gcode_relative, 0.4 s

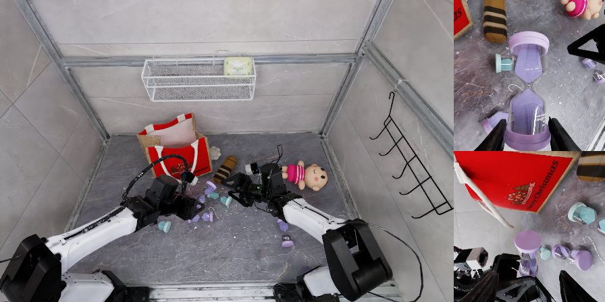R 313 -58 174, 36 85 -38, -12 -36 -93, 65. L 271 55 138, 38 -60 -70, -56 -75 34, 43. Camera -110 -51 897, 64 -1 -77, -2 -100 -1

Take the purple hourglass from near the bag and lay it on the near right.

T1 G91 G1 X11.2 Y28.9 Z-10.3 A-0.2 B-0.3 C0.4 S65.8
T2 G91 G1 X1.1 Y-0.3 Z2.1 A-0.2 B0.0 C0.1 S0.0
